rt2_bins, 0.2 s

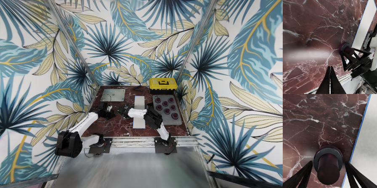R 254 69 26, 36 7 -93, 25 -97 3, 78. L 227 201 84, 22 -45 -87, 23 -84 49, 0. Camera -110 -56 888, 62 -2 -79, -2 -100 2

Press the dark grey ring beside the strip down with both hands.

0 128 129 146 130 127 128 35 128 128 127 128 128 128 255
